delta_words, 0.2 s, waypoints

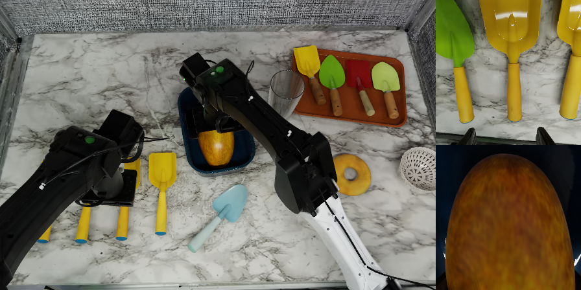R -6 847 415, -4 100 5, 98 3 20, 90. L -218 765 220, -12 99 0, 99 12 -3, 49. Camera 881, 0 91 41, 100 0 0

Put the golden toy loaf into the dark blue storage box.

R right 1 up 34 near 1 tipaway 3 tipleft 2 open 1 L open 1
